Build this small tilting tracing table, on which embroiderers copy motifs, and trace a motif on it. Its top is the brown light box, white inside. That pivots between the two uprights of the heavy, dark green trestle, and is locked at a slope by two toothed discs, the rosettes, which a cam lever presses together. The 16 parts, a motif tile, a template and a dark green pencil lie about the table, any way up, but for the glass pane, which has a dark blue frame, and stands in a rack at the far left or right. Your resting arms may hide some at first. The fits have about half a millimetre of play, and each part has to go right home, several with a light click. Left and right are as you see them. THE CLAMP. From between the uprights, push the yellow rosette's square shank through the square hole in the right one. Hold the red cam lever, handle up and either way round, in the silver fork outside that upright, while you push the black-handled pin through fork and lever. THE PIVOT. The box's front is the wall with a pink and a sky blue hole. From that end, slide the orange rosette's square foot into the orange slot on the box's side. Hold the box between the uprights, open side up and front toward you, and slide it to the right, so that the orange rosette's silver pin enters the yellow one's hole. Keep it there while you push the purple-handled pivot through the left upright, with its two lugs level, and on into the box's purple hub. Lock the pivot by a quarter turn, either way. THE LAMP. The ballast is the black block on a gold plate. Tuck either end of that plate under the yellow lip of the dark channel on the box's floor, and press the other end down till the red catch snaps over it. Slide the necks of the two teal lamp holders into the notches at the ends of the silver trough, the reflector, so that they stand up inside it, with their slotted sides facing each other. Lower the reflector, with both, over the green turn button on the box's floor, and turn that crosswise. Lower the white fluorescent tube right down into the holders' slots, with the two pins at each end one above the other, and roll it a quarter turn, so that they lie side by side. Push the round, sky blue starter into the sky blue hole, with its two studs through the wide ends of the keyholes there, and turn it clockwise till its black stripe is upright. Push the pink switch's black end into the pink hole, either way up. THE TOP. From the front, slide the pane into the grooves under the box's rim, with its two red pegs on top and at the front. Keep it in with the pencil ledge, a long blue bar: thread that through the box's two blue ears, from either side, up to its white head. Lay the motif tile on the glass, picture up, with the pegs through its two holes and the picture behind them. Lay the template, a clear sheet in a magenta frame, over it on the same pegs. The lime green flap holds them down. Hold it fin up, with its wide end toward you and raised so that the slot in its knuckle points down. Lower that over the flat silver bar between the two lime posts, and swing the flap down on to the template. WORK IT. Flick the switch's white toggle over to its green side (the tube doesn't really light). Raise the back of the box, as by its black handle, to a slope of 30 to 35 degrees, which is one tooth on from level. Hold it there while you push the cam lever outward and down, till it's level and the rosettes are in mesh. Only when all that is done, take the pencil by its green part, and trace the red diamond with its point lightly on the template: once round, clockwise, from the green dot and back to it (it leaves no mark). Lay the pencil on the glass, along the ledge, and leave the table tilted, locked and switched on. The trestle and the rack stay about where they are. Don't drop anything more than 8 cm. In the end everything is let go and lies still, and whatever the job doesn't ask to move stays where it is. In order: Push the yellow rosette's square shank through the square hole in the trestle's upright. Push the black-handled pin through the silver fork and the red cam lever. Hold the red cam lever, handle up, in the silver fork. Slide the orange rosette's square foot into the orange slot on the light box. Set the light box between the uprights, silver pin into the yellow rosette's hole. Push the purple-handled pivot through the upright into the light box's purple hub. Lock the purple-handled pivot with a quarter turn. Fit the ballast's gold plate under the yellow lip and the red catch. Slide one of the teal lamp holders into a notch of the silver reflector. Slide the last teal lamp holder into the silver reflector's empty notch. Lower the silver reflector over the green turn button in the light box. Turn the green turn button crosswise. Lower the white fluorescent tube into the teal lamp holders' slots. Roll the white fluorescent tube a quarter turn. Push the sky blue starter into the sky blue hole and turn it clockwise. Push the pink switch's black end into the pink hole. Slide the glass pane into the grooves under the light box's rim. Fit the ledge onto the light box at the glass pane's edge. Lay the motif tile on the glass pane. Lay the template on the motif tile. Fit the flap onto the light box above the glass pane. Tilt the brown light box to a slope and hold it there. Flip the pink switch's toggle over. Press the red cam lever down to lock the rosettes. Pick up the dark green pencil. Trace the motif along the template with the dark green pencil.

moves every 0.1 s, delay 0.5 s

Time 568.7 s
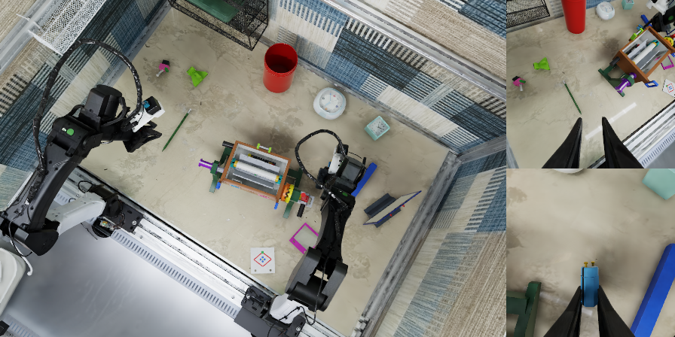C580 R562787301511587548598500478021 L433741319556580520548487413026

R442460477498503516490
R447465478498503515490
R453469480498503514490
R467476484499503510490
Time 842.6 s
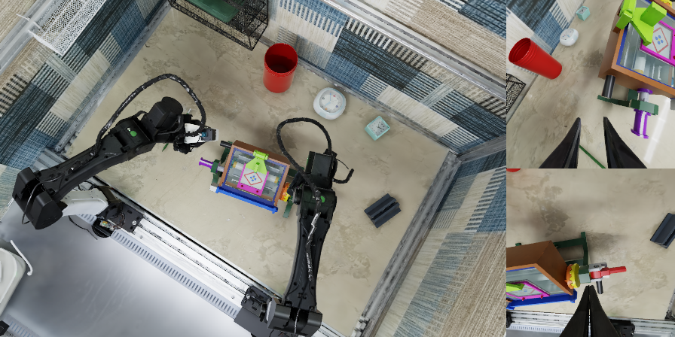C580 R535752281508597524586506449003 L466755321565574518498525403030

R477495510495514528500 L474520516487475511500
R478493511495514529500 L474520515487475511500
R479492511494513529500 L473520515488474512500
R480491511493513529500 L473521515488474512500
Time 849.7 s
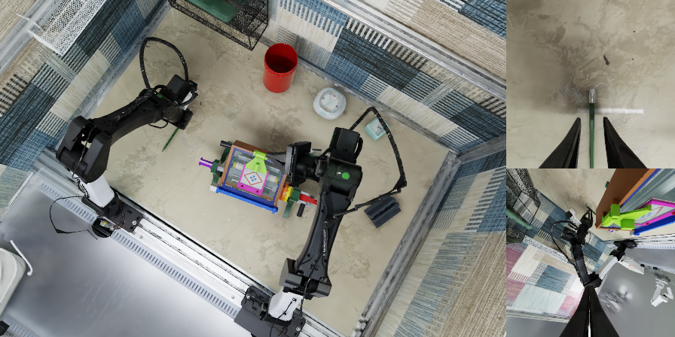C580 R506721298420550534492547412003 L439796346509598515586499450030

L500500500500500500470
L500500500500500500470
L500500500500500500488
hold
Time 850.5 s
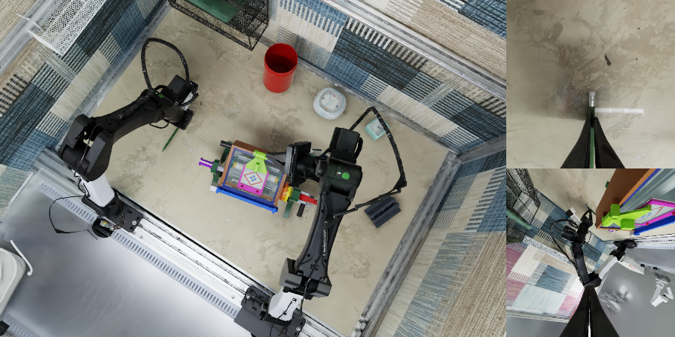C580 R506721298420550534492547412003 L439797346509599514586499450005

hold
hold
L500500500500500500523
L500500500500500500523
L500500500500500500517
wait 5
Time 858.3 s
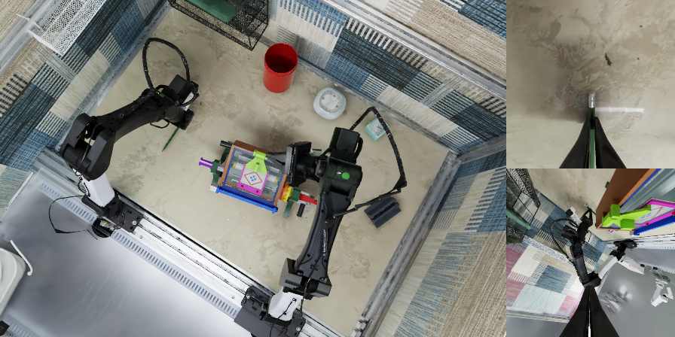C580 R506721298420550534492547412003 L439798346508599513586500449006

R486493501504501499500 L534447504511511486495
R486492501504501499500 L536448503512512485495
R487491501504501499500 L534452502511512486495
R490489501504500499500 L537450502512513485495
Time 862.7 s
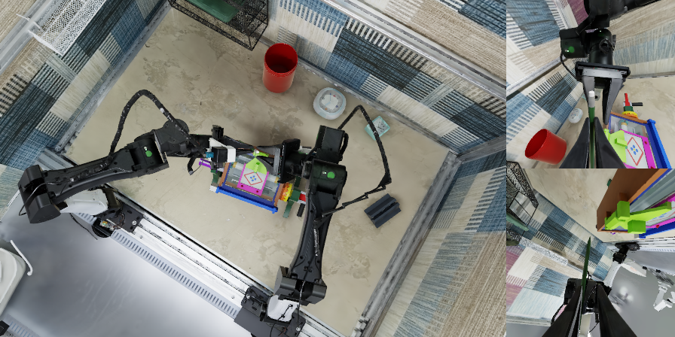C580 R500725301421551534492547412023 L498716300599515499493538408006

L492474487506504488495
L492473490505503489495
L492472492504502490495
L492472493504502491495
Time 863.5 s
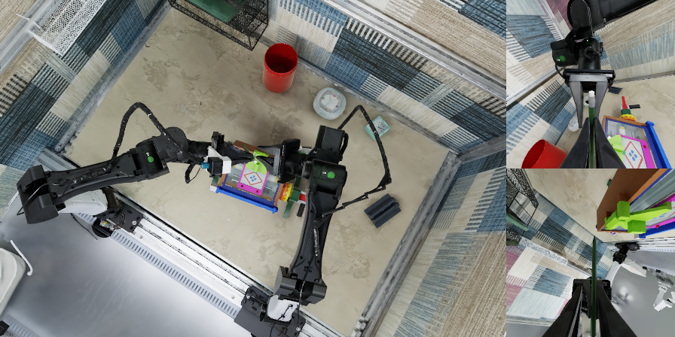C580 R500725301421551534492547412023 L498717295599509494490544411006

hold
hold
hold
hold
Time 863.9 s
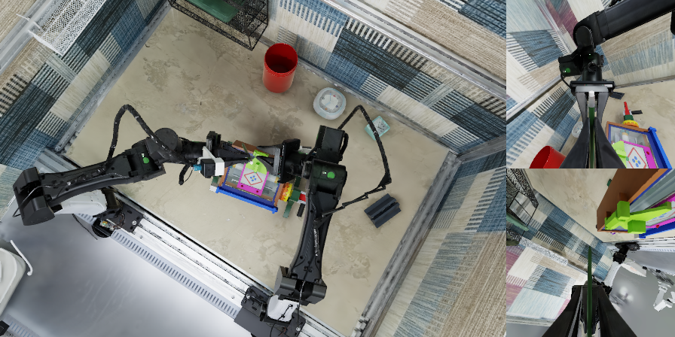C580 R500725301421551534492547412023 L496711293600502492492547412006

hold
hold
hold
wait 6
R495502505501500500500
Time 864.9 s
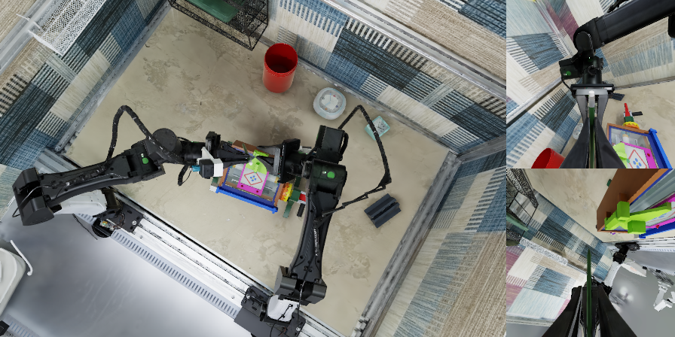C580 R500725301421551534492547412023 L496710293600501492492548413006

R491504509502501500500
R486507510
R485510508
R489504505
R492499503
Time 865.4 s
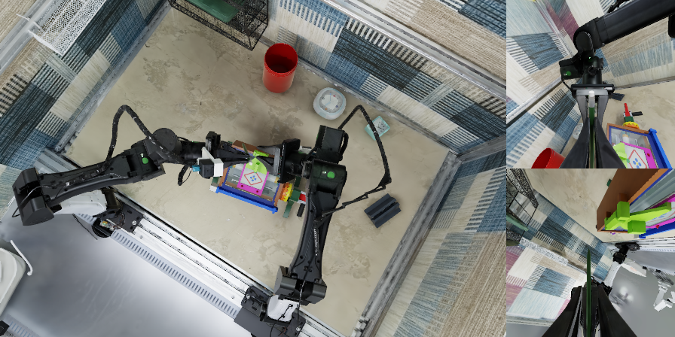C580 R500725301421551534492547412023 L496710293600502492492548413006

R494497501
R493499499
R492497498501501500500
R492495497
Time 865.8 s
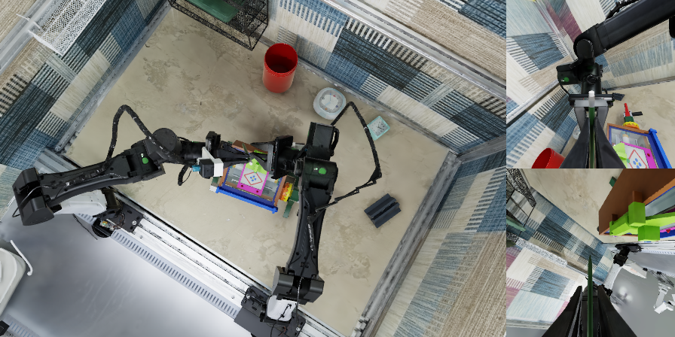C580 R496729304421550534493547412023 L496710293600502492492548413006

R492494496
R494494495501500500500
R496492494
R498490495
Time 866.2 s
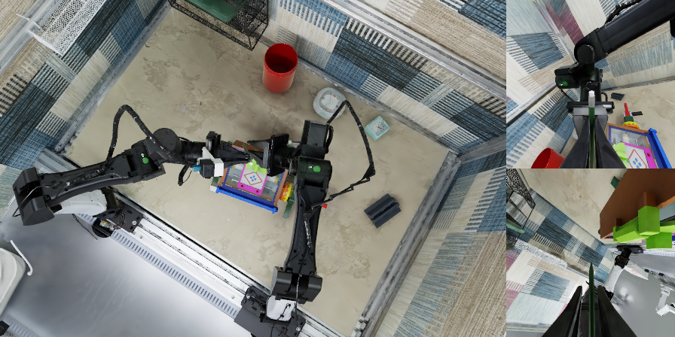C580 R494732306421551534492547412023 L496710293600502492492548413006

R498490495
R499489495
R499490495
R499490495
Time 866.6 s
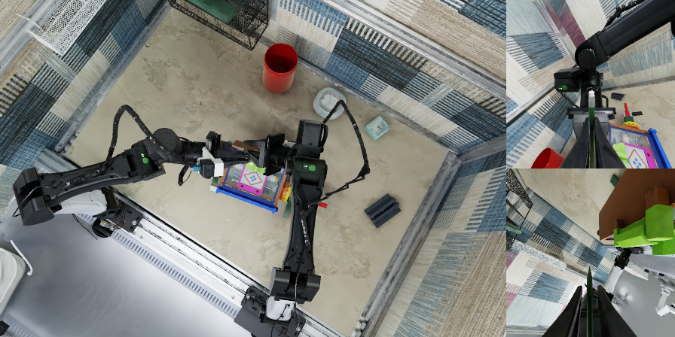C580 R492733306421551533493546412023 L496710293600502492492548413006

R499491495
R499494496
hold
R500504500
R500505500
R500505501
R500504501
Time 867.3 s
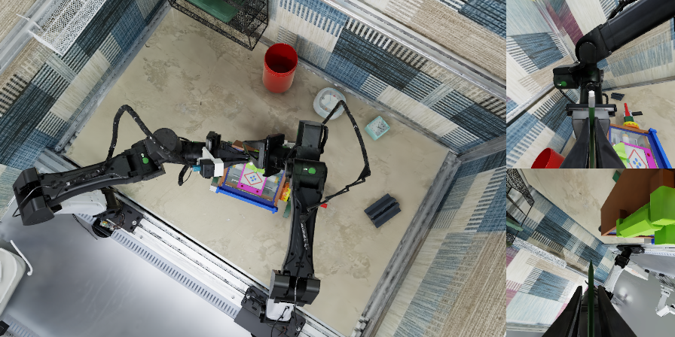C580 R491730305421550535492548413023 L496710293600502492492548413006

R500503501
R500503501
R500503501
R500503501
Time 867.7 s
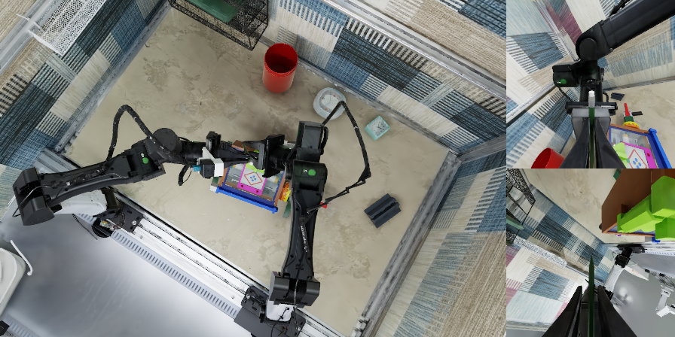C580 R491730305421550535492548413023 L496710293600502492492548413006

R500503501
R500503501
R500503501
R500503501
R500503501
R500503501
R500503501500500501477
R500503501500500501477
R500501501500500500493
R501499501501500500495
R501499501501500500495
R501499501501500500495
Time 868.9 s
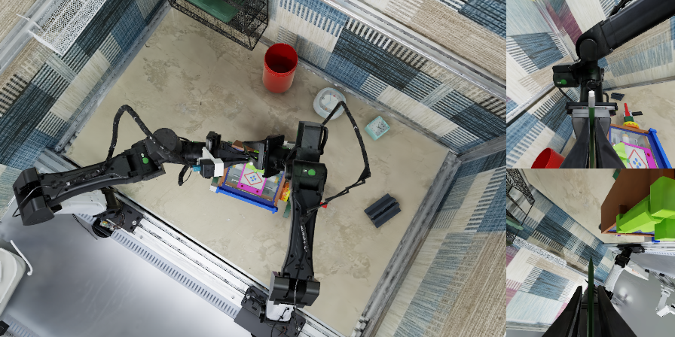C580 R491730305421550535492548413008 L496710293600502492492548413006

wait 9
L500499500500500499516
L500499499499500499516
L500499499499500499513
L500504500
L500507500
L500507500499500503500
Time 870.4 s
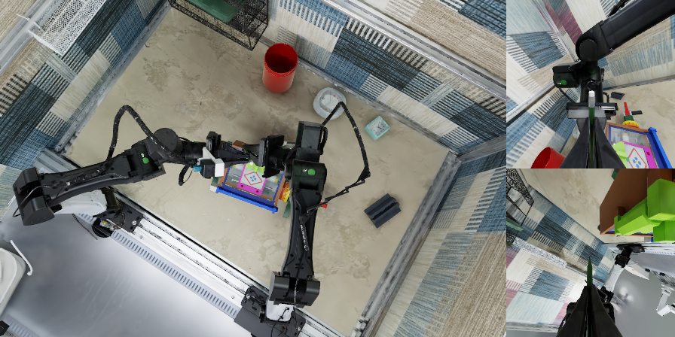C580 R491731305420550534492547412007 L496711293600503492492548413007

L500507500499500503500
L500507500
L500507500
L499506500
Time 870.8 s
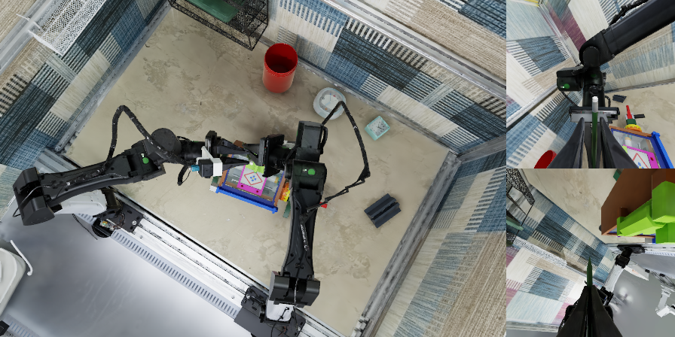C580 R491731305421550535492548413007 L496708293600499492493549413020

L499504500
L500503500
L500502500
hold
hold
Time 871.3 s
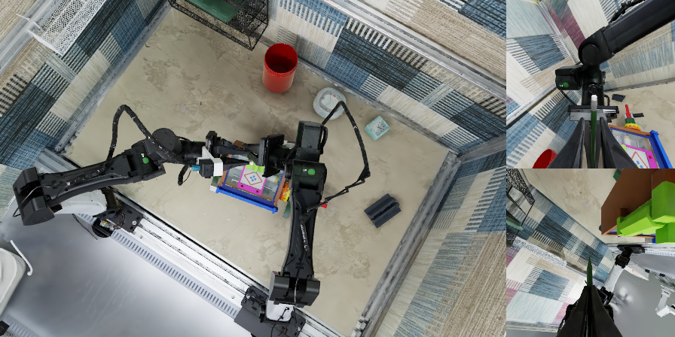C580 R491731305420550535492548413007 L496709293600501492493548413020

hold
hold
hold
hold
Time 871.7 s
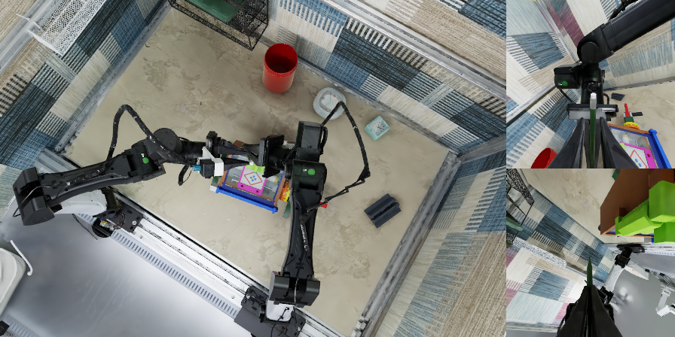C580 R491731305420550534492548413007 L496710293600502492492547412020

hold
L491501500
L482501501
L470501503499500502500
L462496506497500503500
L469500507492500508500
L481510506487501514500
L492520505483501519500
L496519506481499520500
L496517506481498519500
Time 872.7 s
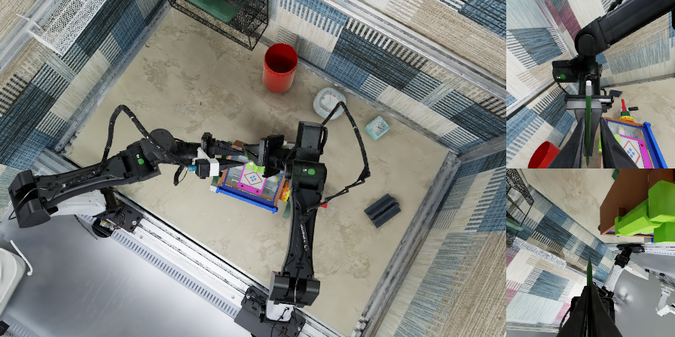C580 R491731305420550534492548412007 L491712294600504493492546412020

L495518506480498520500
L493521506480497520500
L492522505480497520500
L490524503480497520500
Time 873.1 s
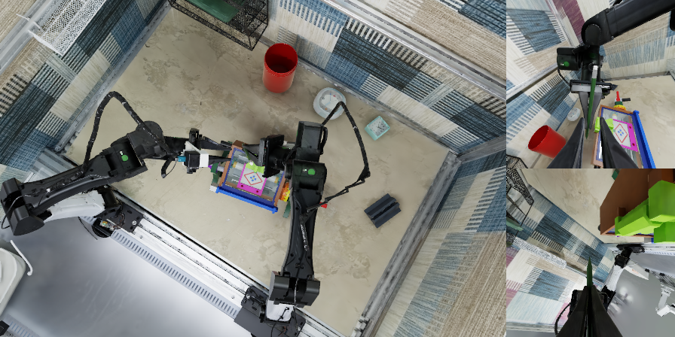C580 R491731305420550534492548412007 L485715297599515494489536407020

L490525503480496520500
L489526502480496520500
L489526501480496520500
L488526501480495519500
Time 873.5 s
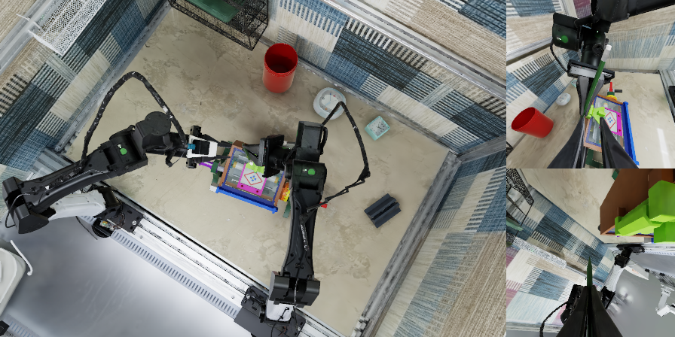C580 R491731305420550534492548412007 L484720299594532493487517402020

L487526501480495519500
R494506495501499492495 L486526500480495518500
R489512490501497484495 L486525499480495518500
R487517485502495477495 L485524498480495518500
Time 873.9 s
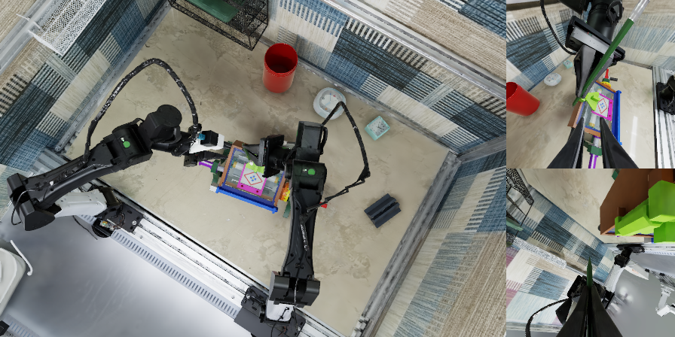C580 R491731305420550534492548412007 L481731301585552490492494401020

R486518480502493473495 L485523497480495518500
R493516478503493471495 L485523497480494517500
R498514477504493469495 L484523495480494517500
R503513476504492469495 L483522495479494518500
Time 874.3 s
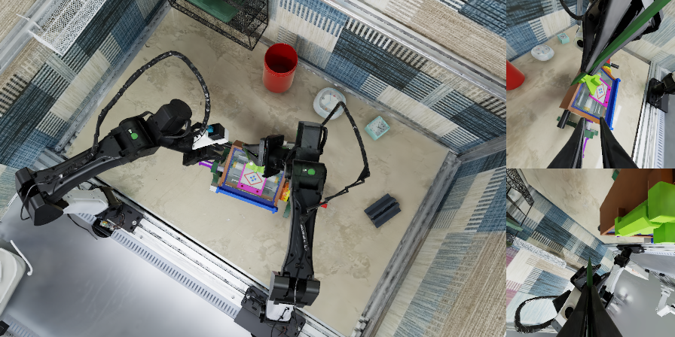C580 R490732305422553534494548412007 L477741302574565484502475403020

R505512476504492469495 L484520495479493518500
R508511476504491469495 L488511495484495512500
R510510477504490469495 L492503494490497506500
R512510476504489469495 L496496495494499502500
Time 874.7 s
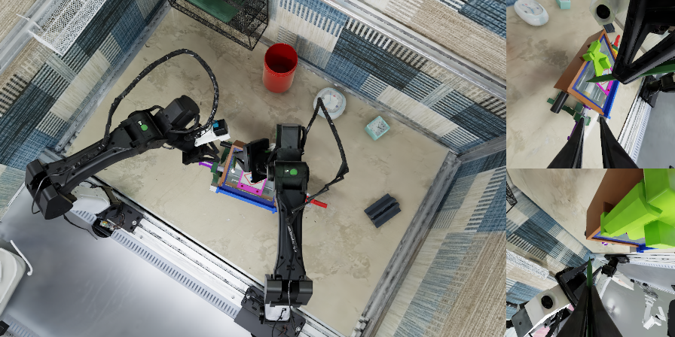C580 R484737300431567528511548413007 L473749302563574478512462408020

R514509477504489469495 L499494496495500500500
R517507477504489469495 L500493497496500499500
R519506478503488469495 L500493497496500499500
R521506479503488470495 L501494499497500499500
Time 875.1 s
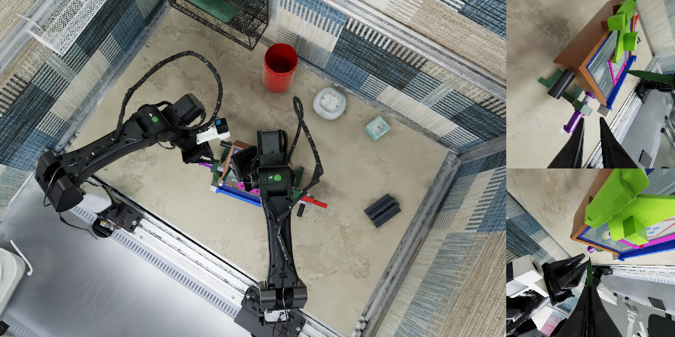C580 R483741294448582525531545416007 L469757302552580469526451416020

R522505480503488470495 L501496499
R522505482503488471495
R523503484503488471495
R524505488503489473495
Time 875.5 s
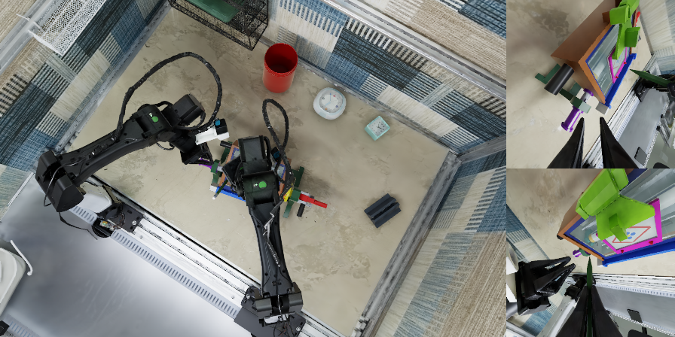C580 R484744288469592523554537424007 L468756301551579467527449418020

R525507491503489474495
R523509496502492479495
R519508501503495484495
R515506505504497489495
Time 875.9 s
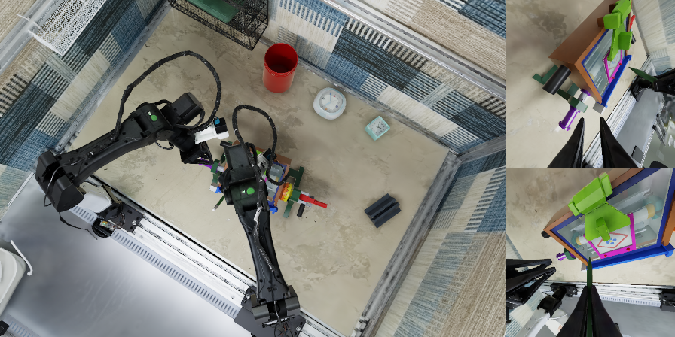C580 R487747283488597522570524433007 L469755301552578466526447419020

R512506505503498491495
R511504504503498493495
R511504504503499493495
R511506504502500494495
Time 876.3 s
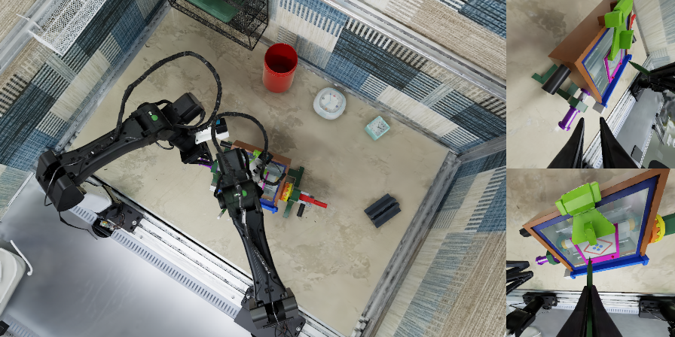C580 R491751281503598521579511440007 L469755301551578465526447419020

R511506504502500494495
R510504504502500494495
R510503502501500494495
R510502501501501494495
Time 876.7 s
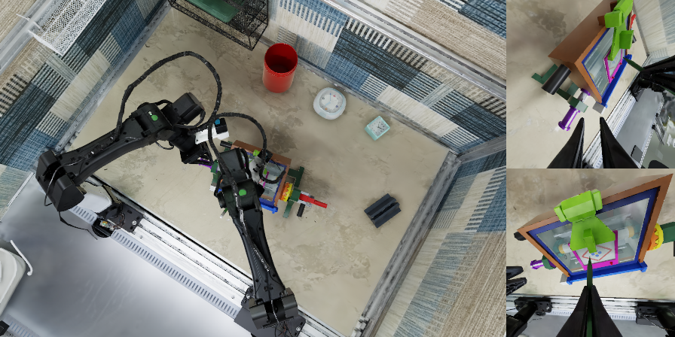C580 R492753283505597522580510441007 L469755301551578465526447419020

R510502501501501494495
R510502501501501494495
R510502501501501494495
R509502500501501495495
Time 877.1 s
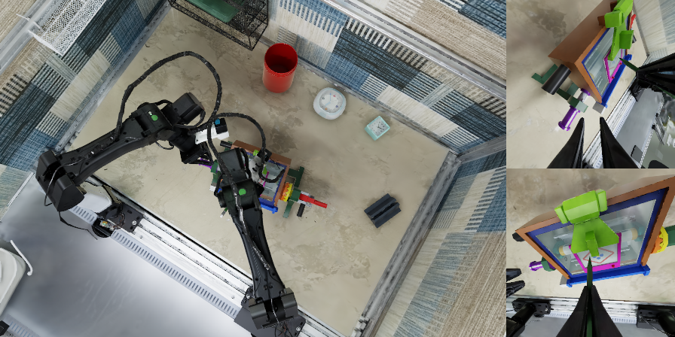C580 R491754283505597523581510442007 L469755301551578465526447419020

R506502499500500497495
R504500500
R502498500
R501498500
R500498500
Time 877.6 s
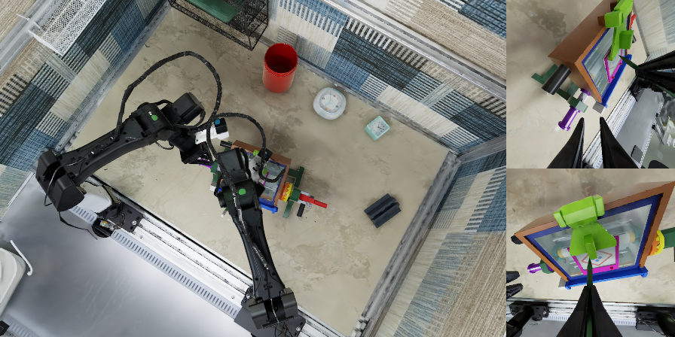C580 R493754284508597524581508442007 L469755301551578465526447419020

hold
hold
R499498500
R499498500
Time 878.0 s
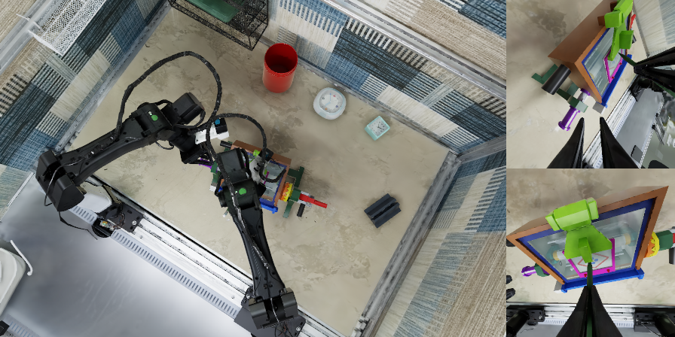C580 R494755284510597524581506442007 L469755301551578465526447419020

R499498500
R499498500
R499498500
R499498500
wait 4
R500500501501501500495
R500501502
R500502502
R500503503
R501504503
R501505503
R501505502
R501506502
R501506501
R501507501
R501507500
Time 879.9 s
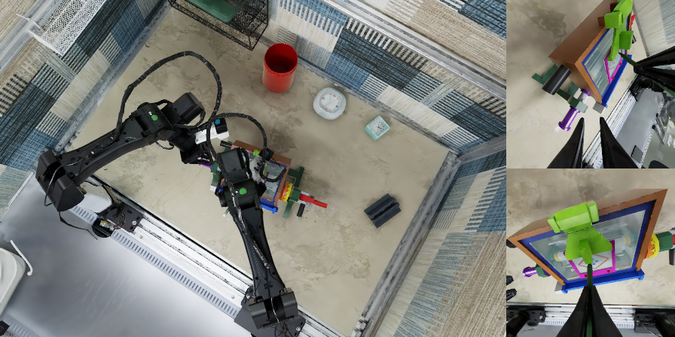C580 R494755284510596525581507442007 L469755301552578466526447419021

R500507500
R500507500
R501507499
R501507499
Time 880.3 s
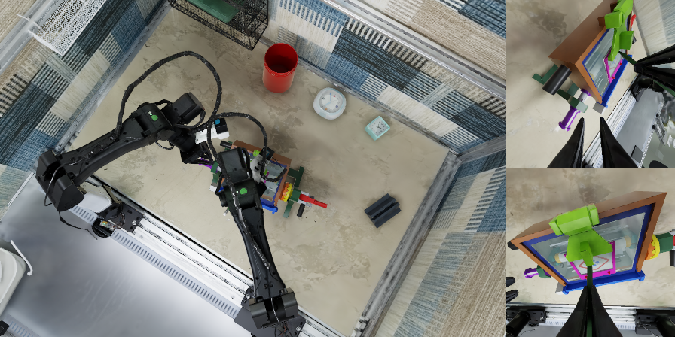C580 R494755285509596526581507442007 L469755301552579466526447419021

R501506499
R500502500
hold
hold
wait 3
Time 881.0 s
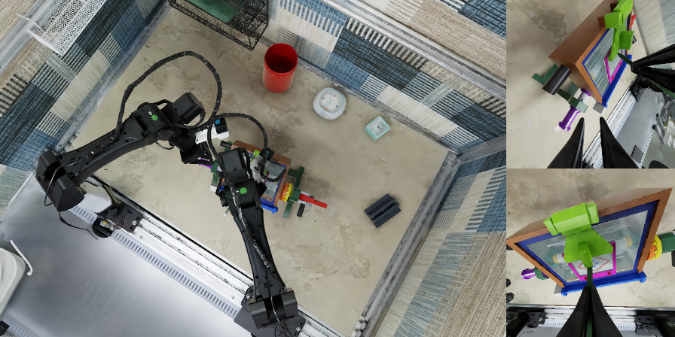C580 R494756285510596525581507442007 L469755301552579466526447419021

hold
R500501501
R501502501
R501502501
R500502501
R501502501
R501502501
R501502501
R500502501
R500502501
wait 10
R501501500
R501500500498500500495
R501500499
R502501499
R503501497
R503502496
R504502495
R505503494
R506503492
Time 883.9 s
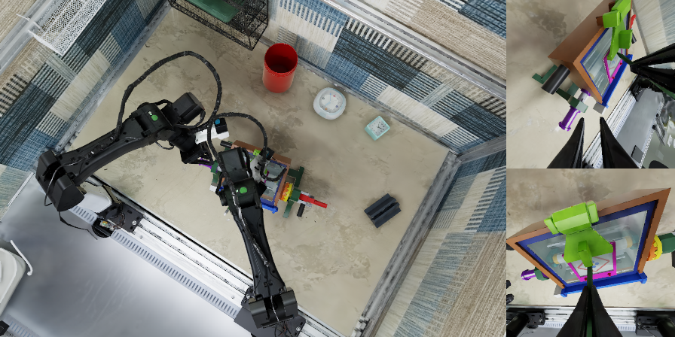C580 R494756285510596525581506442007 L469755301552579466526447419021

R507504491
R508504489
R509505488497500500495
R510505487497500500495
R511506486496500500495
R512506485495501499495
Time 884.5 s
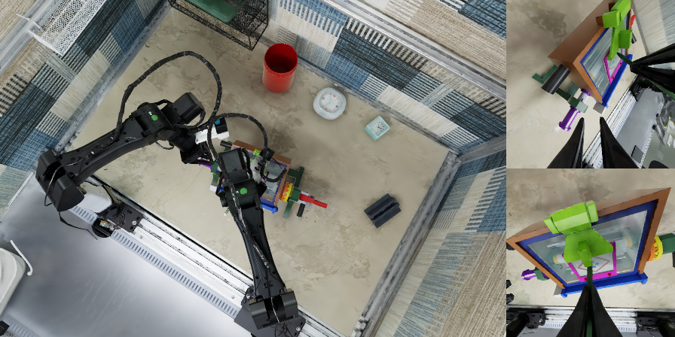C580 R495756285510596526581508442007 L469755301552579466526447419021

R513506483494501499495
R514507482494501498495
R514507481493501498495
R515508480493501497495
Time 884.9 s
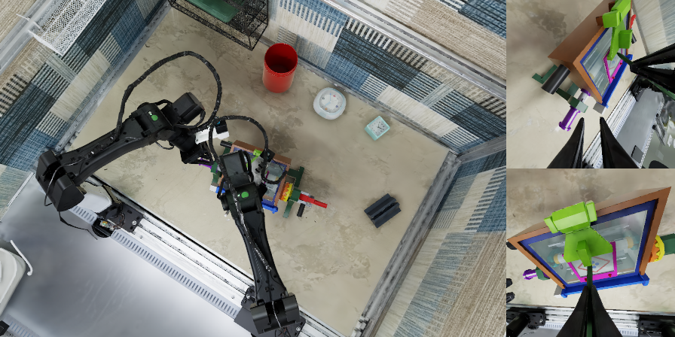C580 R495756285508595529581510443007 L469755301552579466526447419021

R515508479492501497495
R516508479492502497495
R516508478491502497495
R516508479491502497495
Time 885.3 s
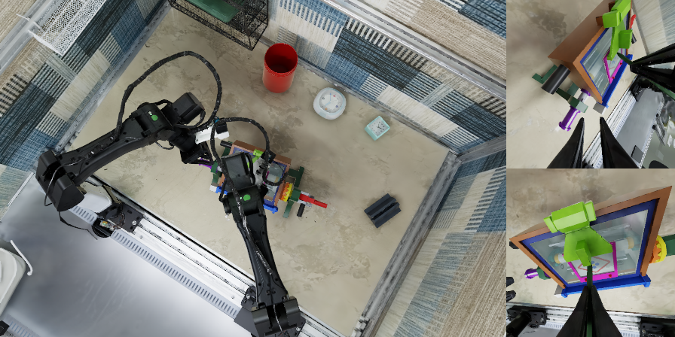C580 R495757285507595530581512443007 L469755301552579466526447419021

R515508478491502497495
R515508479491502497495
R515508479491502497495
R514508480491501497495
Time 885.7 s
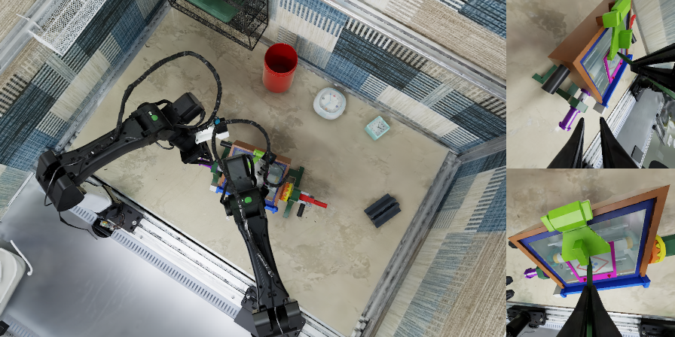C580 R495757284506595531581513443007 L469755301552579466526447419021

R514508480491501496495
R513507481491501496495
R512507482492501496495
R511507482492502496495
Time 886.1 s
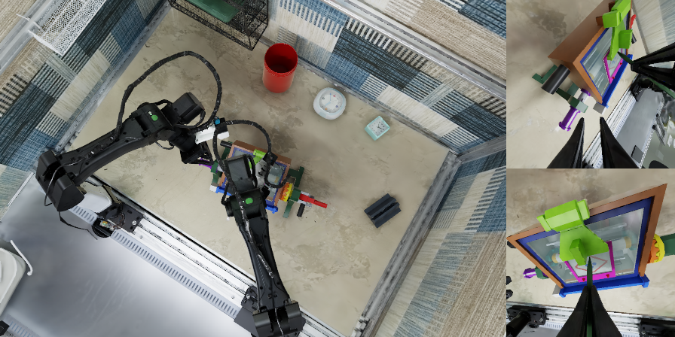C580 R496757284506595531581513443007 L469755301552579466526447419021

R510507483492502497495
R509506484492501497495
R509506485493501497495
R509506485493501497495
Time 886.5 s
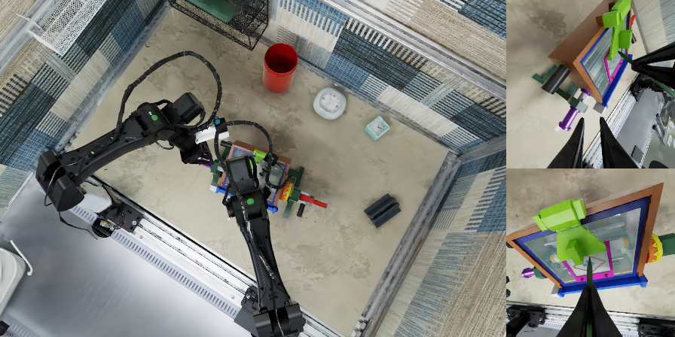C580 R496757283506595531581513443007 L469755301552579466526447419021

R508506485493501497495
R508506485493501497495
R508506486493501497495
R508506486493501497495
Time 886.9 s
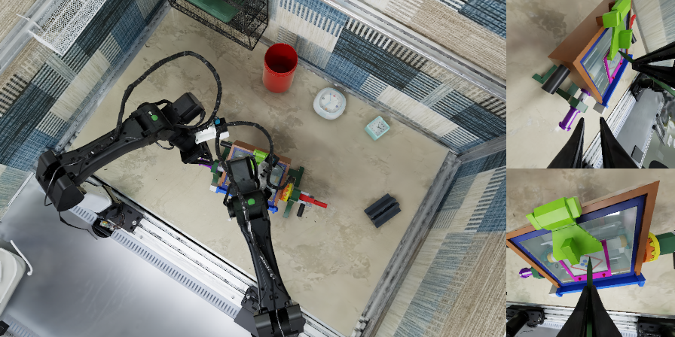C580 R497757283507595530581512443007 L469755301552579466526447419021

R508506487494501497495
R507505488494501497495
R506505488494501497495
R506505489494501497495
R505504490495500497495
R503503494497500498495
R500501498
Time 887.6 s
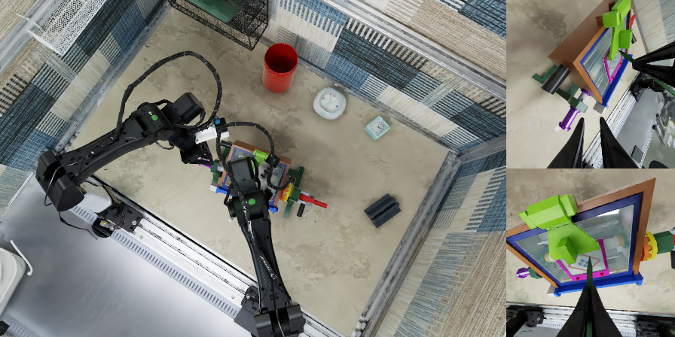C580 R498758282507596529581511442007 L469755301552579466526447419021

hold
R498500502
R497499504
R496499505
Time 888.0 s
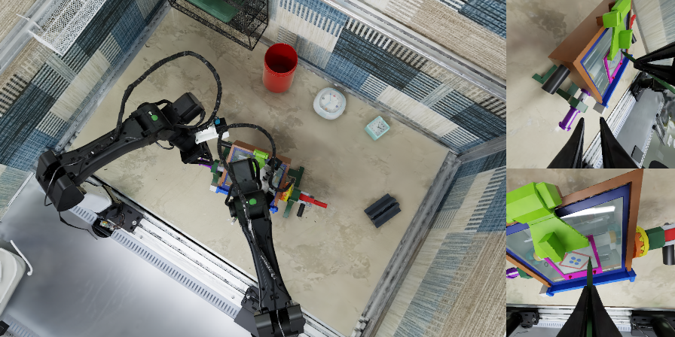C580 R499759279509597524581507441007 L469755301552579466526447419021

R496499505
R496499505
R496499505
R496499505
